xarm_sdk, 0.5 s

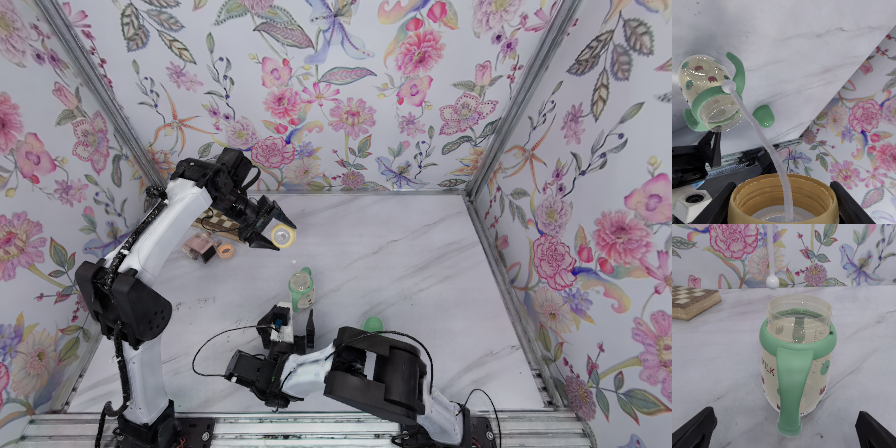R 255 46 68, 98 -13 -18, -13 -99 0, 90. L 372 60 236, -5 -69 -72, 53 -63 57, 60. Camera -62 -63 798, 64 0 -77, 0 -100 0
right.set_servo_cartesian([254.7, 46.4, 68.1, -178.8, -79.6, -8.6])
right.set_gripper_position(817)
left.set_servo_cartesian([371.9, 60.4, 236.2, 141.9, 23.2, 22.9])
left.set_gripper_position(546)

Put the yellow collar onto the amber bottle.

right.set_servo_cartesian([258.5, 39.8, 73.8, -189.1, -81.3, -0.3])
right.set_gripper_position(820)
left.set_servo_cartesian([343.4, 49.0, 260.5, 154.9, 47.7, 43.7])
left.set_gripper_position(446)
